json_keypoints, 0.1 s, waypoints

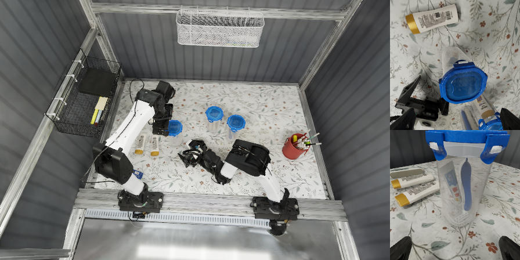R 252 110 55, 63 75 -20, 77 -64 3, 95. L 293 198 214, 19 -8 -98, 98 -6 20, 95. Camera -190 39 1001, 50 3 -86, 5 -100 -1
{"right": {"points": [177.0, 20.3, 79.4, 208.1, 147.0, 53.0, 296.8, 73.7, 57.0]}, "left": {"points": [269.6, 206.9, 331.7, 349.4, 194.0, 225.9, 236.5, 201.5, 202.9]}}

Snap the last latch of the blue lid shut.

{"right": {"points": [179.4, 21.6, 99.4, 215.2, 148.4, 79.5, 301.4, 71.4, 80.3]}, "left": {"points": [260.9, 208.9, 333.2, 337.8, 198.1, 225.0, 223.8, 204.9, 205.3]}}
